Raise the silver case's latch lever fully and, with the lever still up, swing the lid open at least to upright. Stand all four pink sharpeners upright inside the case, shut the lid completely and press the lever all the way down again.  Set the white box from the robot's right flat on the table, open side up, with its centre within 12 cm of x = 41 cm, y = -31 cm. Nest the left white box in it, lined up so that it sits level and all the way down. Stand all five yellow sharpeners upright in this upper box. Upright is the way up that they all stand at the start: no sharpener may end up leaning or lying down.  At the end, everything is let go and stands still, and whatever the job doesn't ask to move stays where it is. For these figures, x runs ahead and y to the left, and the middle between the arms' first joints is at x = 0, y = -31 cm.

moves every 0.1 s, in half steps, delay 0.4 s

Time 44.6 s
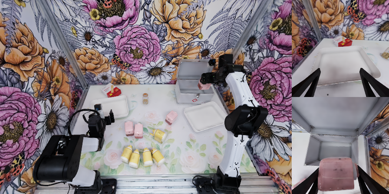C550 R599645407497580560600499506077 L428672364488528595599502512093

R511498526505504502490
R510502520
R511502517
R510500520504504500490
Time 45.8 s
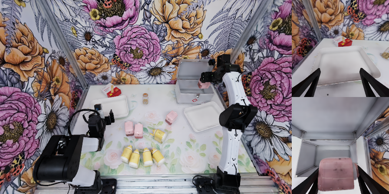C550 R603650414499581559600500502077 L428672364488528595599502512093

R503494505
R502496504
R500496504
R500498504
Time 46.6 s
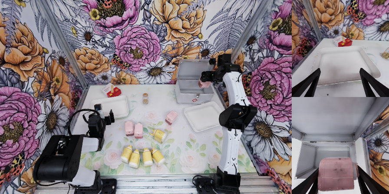C550 R603649415500579561600500501077 L428672364488528595599502512093

R499562498485500501490
R499568498485500501490
R498582496480498501490
R497590495478498500490
R496576497482498500490
R497578495481498498490
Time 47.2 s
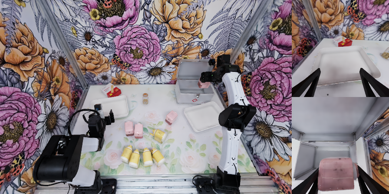C550 R603652416500580559600500501077 L428672364488528595599502512093

R496568491481498498490
R496562491483498497490
R496548491486498498490
R496544487486498498490
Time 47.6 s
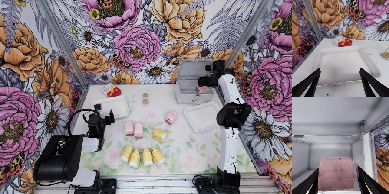C550 R603664416499585553600501501077 L428672364488528595599502512093

R496534487488498499490
R495530489490498498490
R493532490488498499490
R493538490488498499490
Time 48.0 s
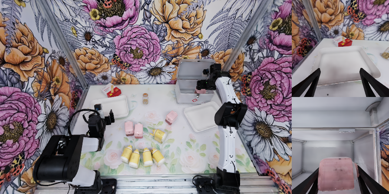C550 R604674416499588547600501500077 L428672364488528595599502512093

R494538487488498499490
R494534483488498499490
R495530485488498499490
R495522489491498500490
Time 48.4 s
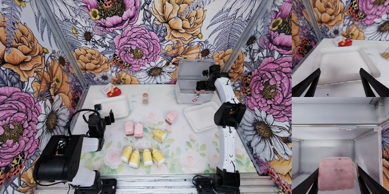C550 R604677417500589546600500500077 L428672364488528595599502512093

R493516490493498499490
R494514487493496499490
R494512487493496499490
R494512487493498499490
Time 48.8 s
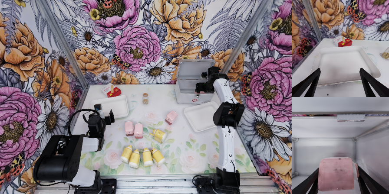C550 R604681416500590543600500500077 L428672364488528595599502512093

R491510487493498499490
R494510487493498499490
R496510487493498499490
R496504488
R496504491
R496502493
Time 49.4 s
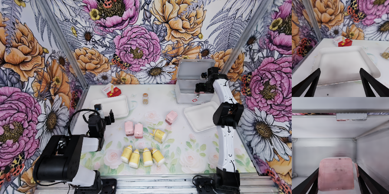C550 R604682416500591542600500500077 L428672364488528595599502512093

R496500497
hold
R497496504
R497496504
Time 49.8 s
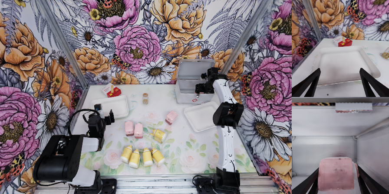C550 R604683415500592540600500500077 L428672364488528595599502512093

R497498504
hold
hold
hold
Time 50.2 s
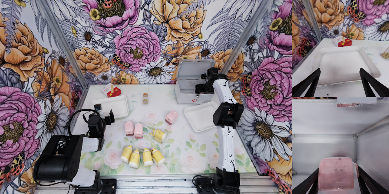C550 R604683414500592539600500500077 L428672364488528595599502512093

hold
hold
hold
hold
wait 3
